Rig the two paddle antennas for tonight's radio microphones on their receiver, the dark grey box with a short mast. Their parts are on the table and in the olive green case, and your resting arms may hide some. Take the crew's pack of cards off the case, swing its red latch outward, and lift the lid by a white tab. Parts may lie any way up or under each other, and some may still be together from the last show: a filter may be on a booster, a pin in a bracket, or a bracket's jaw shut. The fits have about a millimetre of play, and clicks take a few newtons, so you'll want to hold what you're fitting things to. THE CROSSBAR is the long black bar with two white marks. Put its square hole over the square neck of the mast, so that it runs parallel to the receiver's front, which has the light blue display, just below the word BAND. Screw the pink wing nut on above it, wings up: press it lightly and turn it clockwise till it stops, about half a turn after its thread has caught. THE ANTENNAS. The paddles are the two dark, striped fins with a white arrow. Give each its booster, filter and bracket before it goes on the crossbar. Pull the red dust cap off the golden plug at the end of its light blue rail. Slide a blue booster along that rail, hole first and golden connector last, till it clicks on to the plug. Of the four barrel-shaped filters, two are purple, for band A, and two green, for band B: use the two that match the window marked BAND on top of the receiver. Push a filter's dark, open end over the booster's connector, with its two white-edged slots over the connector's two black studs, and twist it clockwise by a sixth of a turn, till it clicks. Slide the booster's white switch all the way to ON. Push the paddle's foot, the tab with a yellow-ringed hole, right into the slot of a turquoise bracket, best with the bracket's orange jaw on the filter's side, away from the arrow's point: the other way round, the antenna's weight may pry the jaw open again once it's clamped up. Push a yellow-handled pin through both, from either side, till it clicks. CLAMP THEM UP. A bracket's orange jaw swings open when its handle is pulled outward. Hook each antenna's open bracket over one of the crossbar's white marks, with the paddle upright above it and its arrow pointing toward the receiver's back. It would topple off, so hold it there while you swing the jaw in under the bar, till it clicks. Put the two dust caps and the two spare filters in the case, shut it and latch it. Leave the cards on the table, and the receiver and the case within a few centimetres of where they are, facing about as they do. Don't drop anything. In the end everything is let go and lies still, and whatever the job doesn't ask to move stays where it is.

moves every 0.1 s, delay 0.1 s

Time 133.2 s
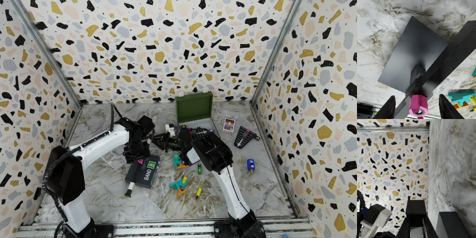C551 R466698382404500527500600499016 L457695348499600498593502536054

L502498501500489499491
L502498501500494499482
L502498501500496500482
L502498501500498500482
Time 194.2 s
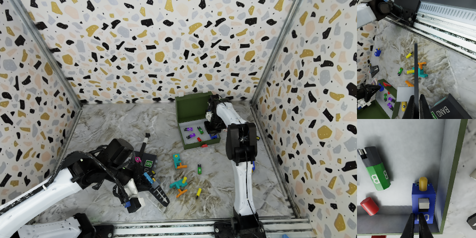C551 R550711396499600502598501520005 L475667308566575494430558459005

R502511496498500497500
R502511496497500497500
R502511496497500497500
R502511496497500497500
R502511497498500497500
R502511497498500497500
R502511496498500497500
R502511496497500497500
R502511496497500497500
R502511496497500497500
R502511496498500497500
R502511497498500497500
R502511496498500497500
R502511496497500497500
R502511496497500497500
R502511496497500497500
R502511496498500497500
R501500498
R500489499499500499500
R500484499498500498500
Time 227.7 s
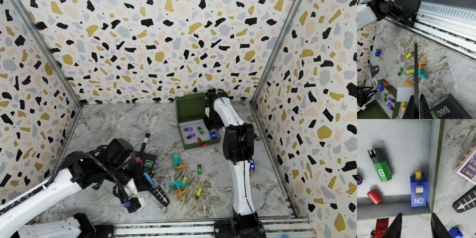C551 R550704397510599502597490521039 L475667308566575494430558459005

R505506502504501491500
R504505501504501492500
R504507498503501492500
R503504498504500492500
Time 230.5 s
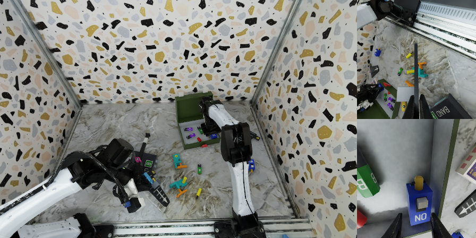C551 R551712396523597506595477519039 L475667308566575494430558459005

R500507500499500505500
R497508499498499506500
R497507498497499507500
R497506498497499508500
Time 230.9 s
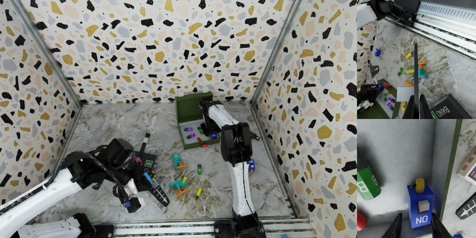C551 R551712396522597507595477520039 L475667308566575494430558459005

R497506498497500509500
R496506498497500510500
R496507498496500510500
R495507498496500511500
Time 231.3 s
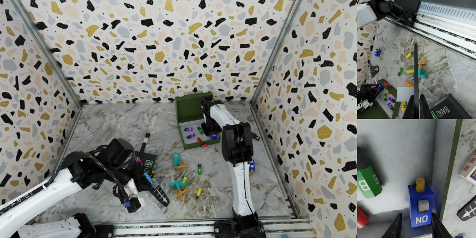C551 R551712396518598506596481520039 L475667308566575494430558459005

R495507498496499511500
R494507497496499511500
R493507497496499511500
R493508497496499511500
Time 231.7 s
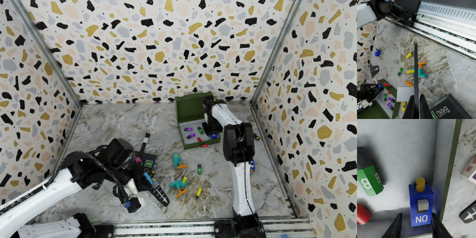C551 R550712396513599505597486520039 L475667308566575494430558459005

R494508498496499511500
R495508498495499512500
R494508498496499510500
R494508498496499508500
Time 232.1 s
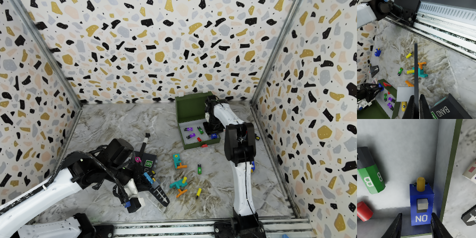C551 R550712396507600505598492520039 L475667308566575494430558459005

R495509498496499506500
R495509498496499506500
R495509498496500506500
R496509499497500504500
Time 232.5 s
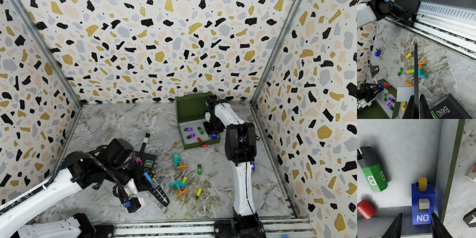C551 R550711396504600504598495521039 L475667308566575494430558459005

R498509499497500503494
R499509499498500501494
R498509499498500501488
R497509498498499501488
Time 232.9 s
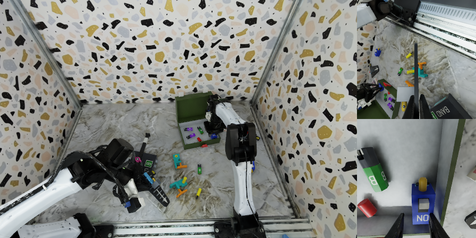C551 R550711396502600503598498520032 L475667308566575494430558459005

R497509498498499501488
R497509498498499501488
R495508497498499501489
R497509497498500500491
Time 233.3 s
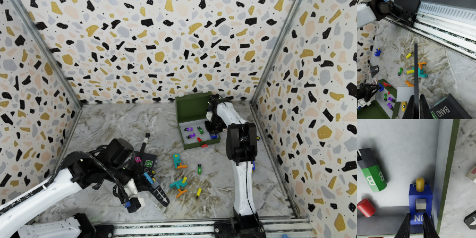C551 R551711397500600503598499520015 L475667308566575494430558459005

R498509497498500499493
R500509497498500498494
R501509497498500497495
R501509497498500497500
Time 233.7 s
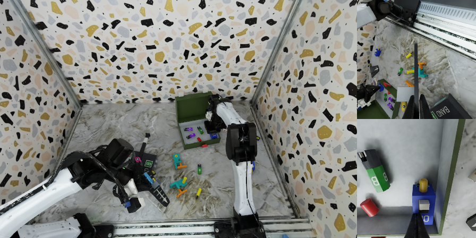C551 R550711397499600503598500520000 L475667308566575494430558459005

R501509497
R501509497
R501509497498500498504
R501509497
R501509497498500498500
R501509497498500498500
R500509497498500498500
R500509497498500498500
R501509497498500498500
R501509497498500498500
R501509497498500498500
R501509497498500498500
R501509497498500498500
R501509497498500498500
R501509497498500498500
R500498498
R499487500499500499500
R499482499
R500476499500500498500
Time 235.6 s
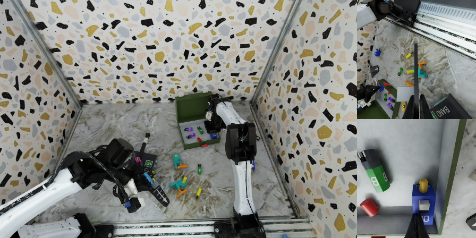C551 R550711397499600501598501520000 L475667308566575494430558459005

R500477499
R502477500502500497500
R503480500502500497500
R504481500503500497500
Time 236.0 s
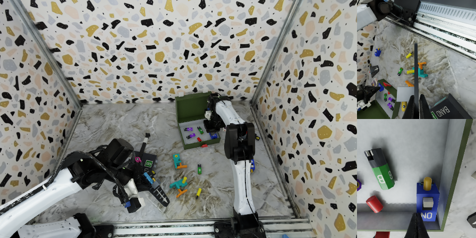C551 R549710396498600499598502520000 L475667308566575494430558459005

R504482502503500497500
R504482502503500497500
R504483502504500497538
R504485502503501497538
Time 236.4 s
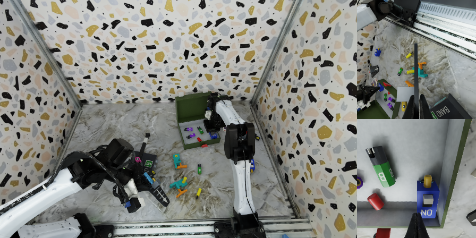C551 R549709396498600498598502520007 L475667308566575494430558459005

R503488501503501497523
R503488501503500498500
R502489502503501499500
R501491502
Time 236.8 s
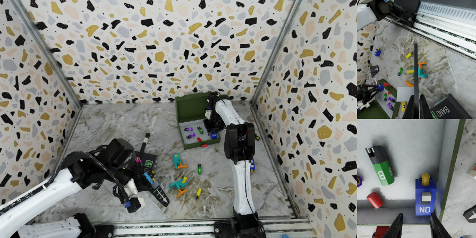C551 R549707396500600499598500521037 L475667308566575494430558459005

R501495501
hold
hold
hold
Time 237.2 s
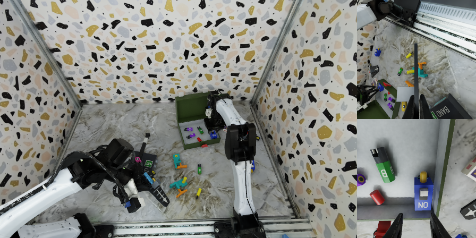C551 R549705396501600501598499520037 L475667308566575494430558459005

hold
R502503508505500501494
R504504514510499502494
R504505514510499502490
R503505515511499503493
R504505518511499503500
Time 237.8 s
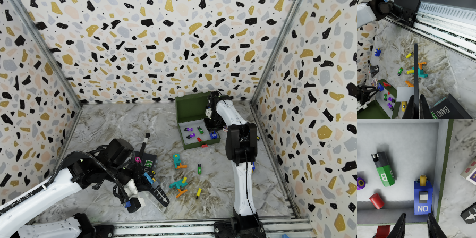C551 R549706398500600506598499520028 L475667308566575494430558459005

R505506515509499503500
R504506513507499502500
R502507509505499502500
R501509506503499502500
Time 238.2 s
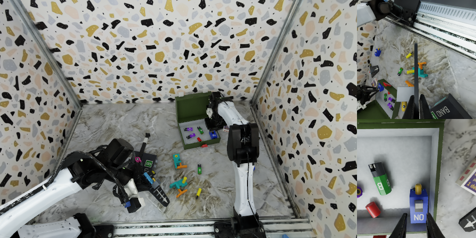C551 R550707401499599513598498520026 L475667308566575494430558459005

R501509505
R501510504
R501512504
R501511502
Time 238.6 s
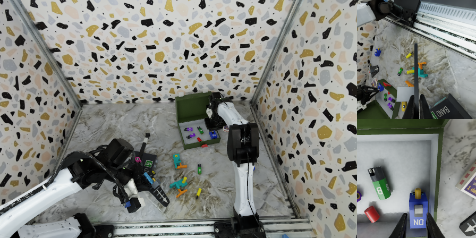C551 R550708402499599515598498520026 L475667308566575494430558459005

R501510502
R501510501
R501510500
R501510500
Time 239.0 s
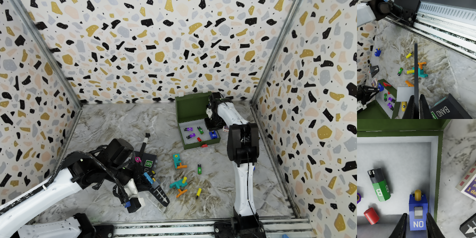C551 R550708402499599516598498520026 L475667308566575494430558459005

R501510500
R501508500499499501494
R501506501500499501494
R500506500499499501488
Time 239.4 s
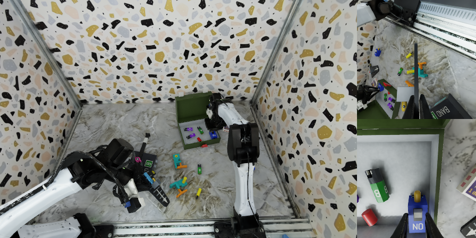C551 R550710402498599516598498520022 L475667308566575494430558459005

R500505499499499501489
R500504499499500500491
R500504499499500500493
R500504499499500500494
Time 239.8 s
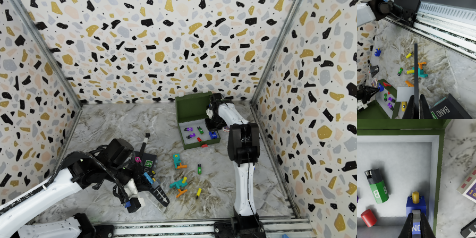C551 R551710403497599516598499521010 L475667308566575494430558459005

R500504499499500500494
R500503499499500500495
R500503499499500500504
R500503499
R500503499
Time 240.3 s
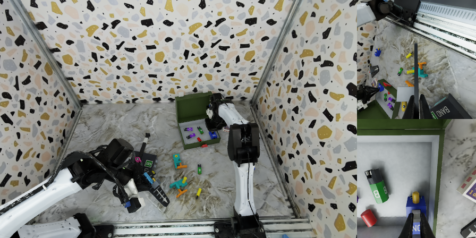C551 R551710403497599516598499521010 L475667308566575494430558459005

R500503499
R500503499
R500503499
R500503499
R500503499
R500503499
R500503499
R499503499
R500503499
R500503499
R499502499
R499497499500498500500
R498491500500497500500
R495489499500489500500
R492488500500481500500
R490486500501476500500
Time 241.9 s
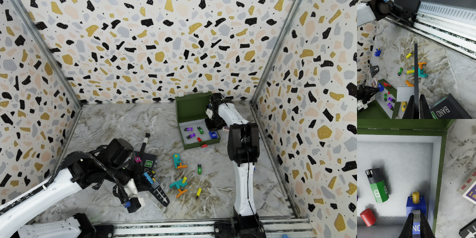C551 R550710403497599516597499525010 L475667308566575494430558459005

R488485499501473501500
R487485498501471501500
R487485498501470501500
R488485498501470501500
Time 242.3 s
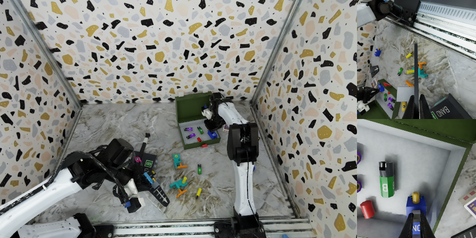C551 R549710403494599514588499547010 L475667308566575494430558459005

R488485498502470501500
R489485497502470500500
R489485497502470501500
R489485497501470501500
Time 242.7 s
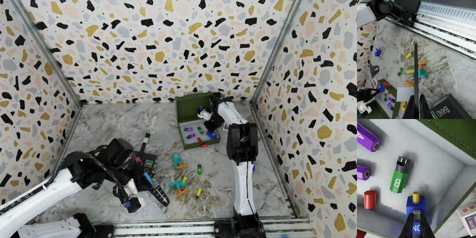C551 R547710402490599511572499569010 L475667308566575494430558459005

R489485496501469501500
R490485495501469500500
R490485494501469501500
R490485493501469501500
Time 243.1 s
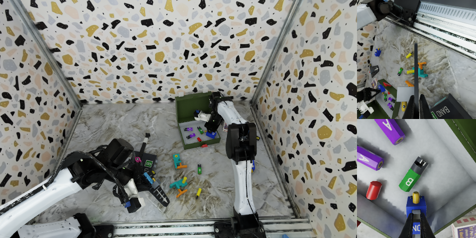C551 R546710402488599508551499586010 L475667308566575494430558459005

R491485493501469501500
R492485492501470501500
R492486492501470501500
R493488491500470500500
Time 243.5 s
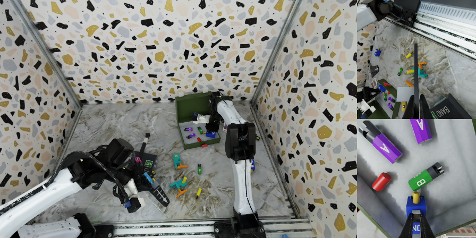C551 R545710401486599504525499597010 L475667308566575494430558459005

R494489491500469500500
R496491490500469500500
R498493489499469499500
R498496488498477499500
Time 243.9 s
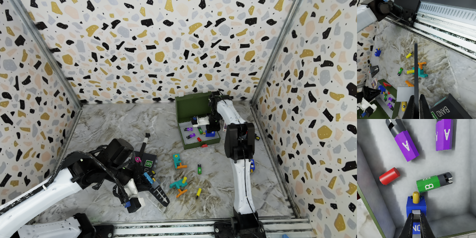C551 R544710401485599502498497600010 L475667308566575494430558459005

R499499489497485499500
R500500489497492499500
R500499489496495499500
R500499489496497498500
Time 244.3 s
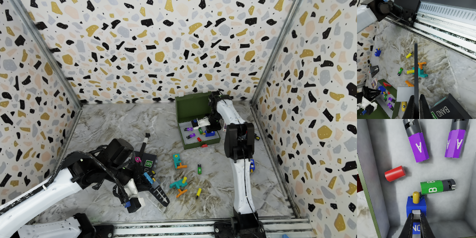C551 R544710401484599502483495599010 L475667308566575494430558459005

R499499489496498498521
R500499489496498498521
R500498489496499498514
R500494492
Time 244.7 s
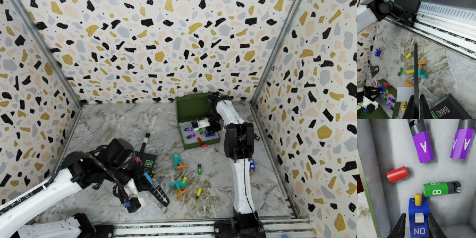C551 R544711400484599500482497598030 L475667308566575494430558459005

R500494492
R500494492
R500495493
R500495494
R500495496
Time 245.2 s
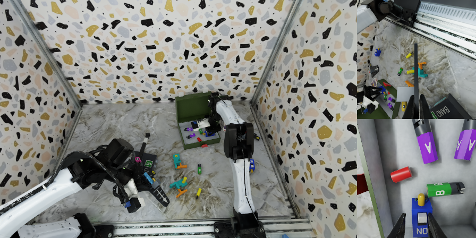C551 R544711399485599498482499598030 L475667308566575494430558459005

R500496499
R500496502
R500496503
R500496504
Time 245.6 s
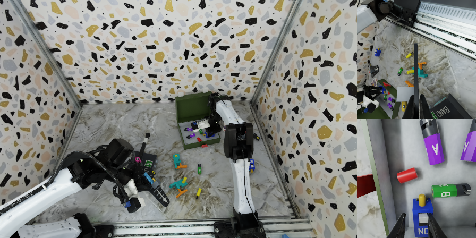C551 R544711398486599496481502598030 L475667308566575494430558459005

R500496504
R500496504
R500496504
R500496504
R500496504
R500496504
R500486503502501501524
R500475503502502501524
R500473502501510500513
R499474502501518500500
